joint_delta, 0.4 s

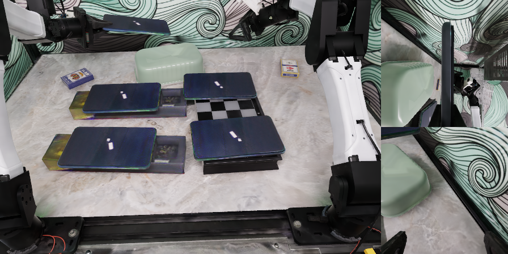R joints -1 151 141 -39 -46 -44, 629 -189 131, 47 72 -51, 86 -50 8, 90. L joints 7 128 93 12 58 -68, 580 224 173, 58 -79 -20, 9 -19 98, 10. Camera -218 -13 508, 71 -1 -70, -3 -100 -2

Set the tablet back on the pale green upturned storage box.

R496507517479502502501 L453501483520466511490
